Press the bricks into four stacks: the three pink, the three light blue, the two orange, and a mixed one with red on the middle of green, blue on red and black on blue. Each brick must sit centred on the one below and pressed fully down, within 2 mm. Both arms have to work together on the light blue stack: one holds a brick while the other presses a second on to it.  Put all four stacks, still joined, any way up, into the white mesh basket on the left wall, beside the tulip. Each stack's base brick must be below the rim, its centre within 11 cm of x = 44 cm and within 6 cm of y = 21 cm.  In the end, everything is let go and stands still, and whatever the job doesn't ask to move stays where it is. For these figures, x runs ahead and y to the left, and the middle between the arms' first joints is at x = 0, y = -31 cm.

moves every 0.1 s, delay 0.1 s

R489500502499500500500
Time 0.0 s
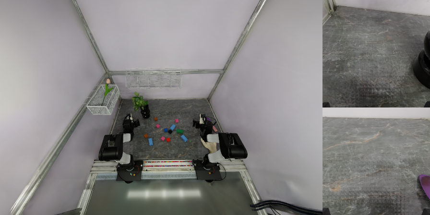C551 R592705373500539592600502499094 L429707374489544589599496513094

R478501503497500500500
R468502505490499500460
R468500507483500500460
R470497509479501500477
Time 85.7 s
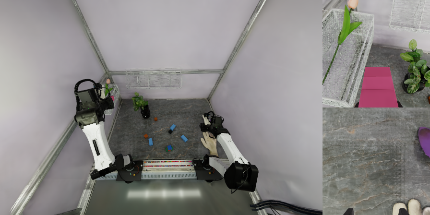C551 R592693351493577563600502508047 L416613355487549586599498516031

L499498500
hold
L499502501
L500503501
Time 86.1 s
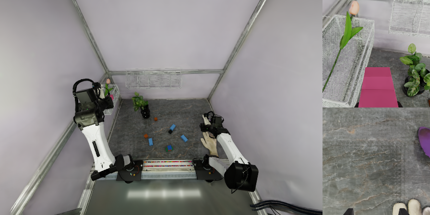C551 R592693351493577563600502508047 L416612355487548587599499516030

L500503501
L500503501
L500503501
L500503501
L500503501
L500503501
L491504508499503500490
L482506515499506500490
L473508524499510500490
L472506530500515501490
L477500529503518501490
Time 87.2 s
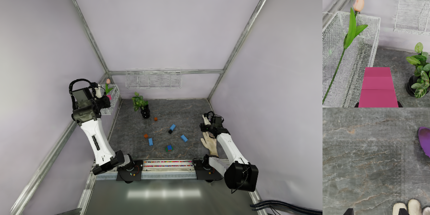C551 R592693351493577563600502508047 L408616359490551586599497514031

L479497528504521502490
L480496527504522502490
L479498528504522502490
L490502518501517500490
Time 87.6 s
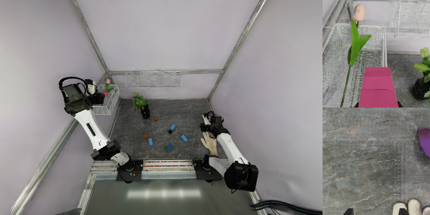C551 R592693351493577563600502508047 L396617369502548587600498499031

L496514516500516499490
L499521515499516499490
L495523517500515499490
L494534520494511499490
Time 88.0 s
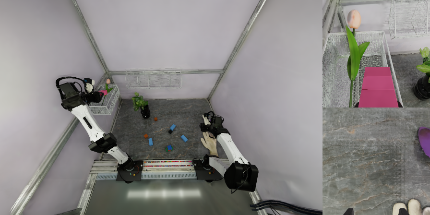C551 R592693351493577563600502508047 L392621376515548586599498483031

L497539519490507500490
L503529513491504502490
L506527509490503502490
L502528507489501502490
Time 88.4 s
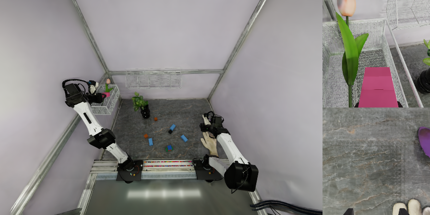C551 R592693351493577563600502508047 L390631382519554582598498478030

L500531507488500501490
L500530506488500501490
L501524504490500501490
L502518502491500501490
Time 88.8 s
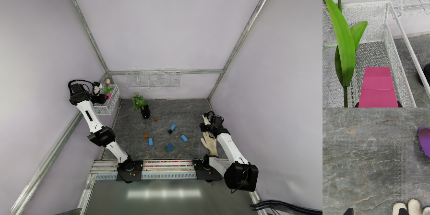C551 R592693351493577563600502508047 L390638385519561577598497478030

L502515501493500501490
L502513500494500501490
L503514500494500500490
L503516501494500499490
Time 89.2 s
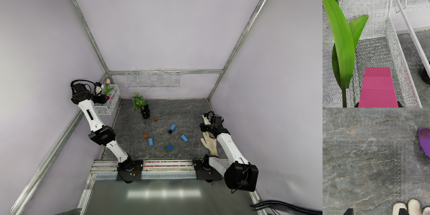C551 R592693351493577563600502508047 L390640386517564575598499479030

L503518502494501499490
L502518501494501499490
L502516501495501499490
L502514500496500498490
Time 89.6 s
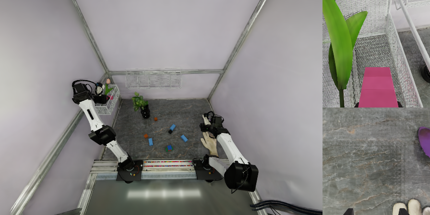C551 R592693351493577563600502508047 L390642386517565574598499479031

L502512500496501498490
L502508500497501499490
L502504500
L502504500
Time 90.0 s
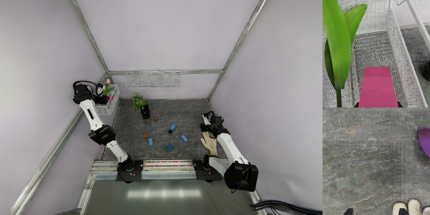C551 R592693351493577563600502508047 L390644386518566573598498479031

L502504500
L502503499
L501501499
hold
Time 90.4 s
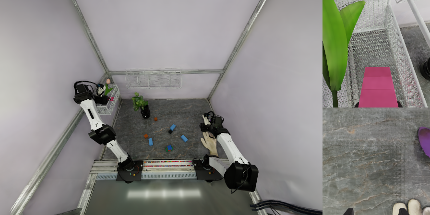C551 R592693351493577563600502508047 L390645386518568571597497478030

hold
hold
hold
hold
L500501500500500500514
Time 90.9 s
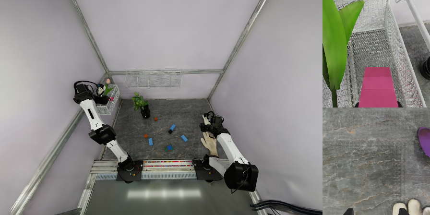C551 R592693351493577563600502508047 L391645386518568571597497478031

L500501500500500500513
L500501500500499500510
hold
hold
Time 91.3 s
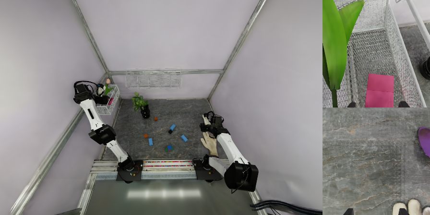C551 R592693351493577563600502508047 L391645386518568571597497478043

hold
L500484494505500500500
L500469489509500499500
L502457484513500498500
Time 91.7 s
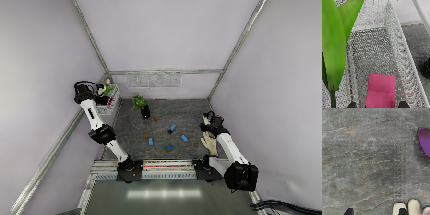C551 R592693351493577563600502508047 L390646386518568571597496478043

L503447480517500497500
L505437477520500497500
L507434476522501496500
L517448474516502496500
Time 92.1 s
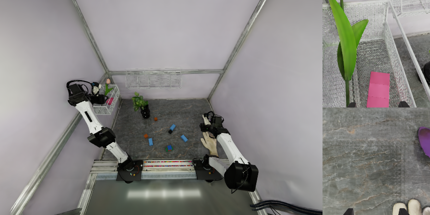C551 R592693351493577563600502508047 L390634381518558580598499479043

L528462473510502496500
L536473473505502497500
L540482475503502497500
L544489478503502498500
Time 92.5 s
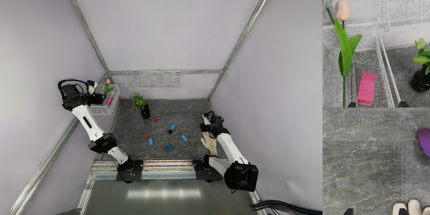C551 R592693351493577563600502508047 L396623373518550585598499479043

L546496481502501498500
L543500485
L539502490503498500500
L536505493503497500500
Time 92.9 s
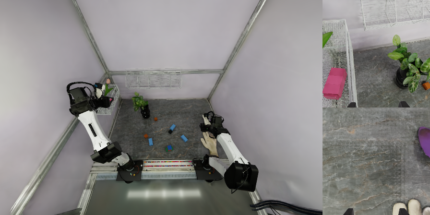C551 R592693351493577563600502508047 L412624366523550584597497475043

L534508497502496500500
L532510500503495500500
L531511501503495501500
L517504502503494501500
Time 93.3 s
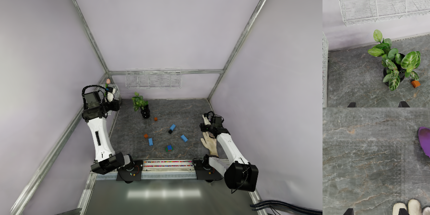C551 R592693351493577563600502508047 L427630364525551582596497473043

L516503503504494501500
L519506504504494500500
L529514503503495500500
L518505503504495500500
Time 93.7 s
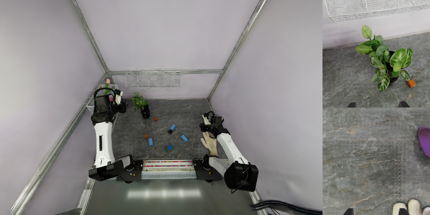C551 R592693351493577563600502508047 L437635364524552582596498473043

L515503504505493500500
L517504505505493500500
L529512503503494500500
L518505503503494499500
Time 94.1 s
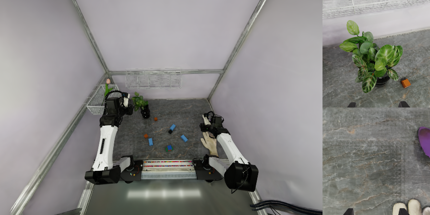C551 R592693351493577563600502508047 L449642364525552582596499472043

L514505505501491500512
L515506506499489500512
L527514505496491501506
L528524506492490501500
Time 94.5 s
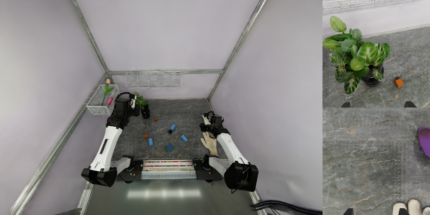C551 R592693351493577563600502508047 L457644363523553581596499474054

L523529508489487501500
L521530508488486502500
L519531507488486502500
L518527508489486501500
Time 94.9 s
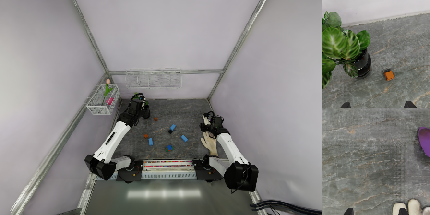C551 R592693351493577563600502508047 L469655365518564575597499477054

L517524508490486501500
L516525510490486500500
L516528510490487500500
L515531511489488501500
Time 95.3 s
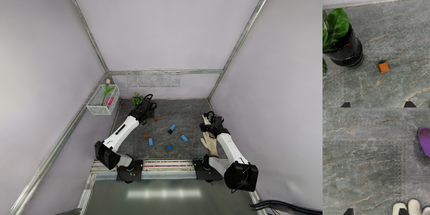C551 R592693351493577563600502508047 L479667367510575566599499486054

L513532511489488501500
L512533513489489500500
L510534512489489500500
L510534513489490500500
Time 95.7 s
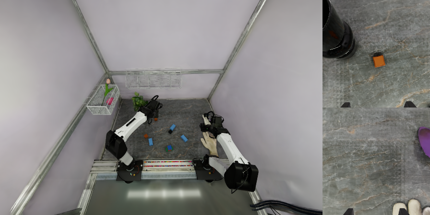C551 R592693351493577563600502508047 L484680371504583556600499495054

L511535513488491500500
L511537513488491499500
L508538513487491498500
L504540513487492498500
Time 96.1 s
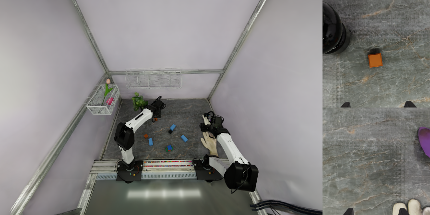C551 R592693351493577563600502508047 L488691375500588547600500501054

L501540514486492498500
L494537515487492498500
L491532514488492499500
L490527511490493499500
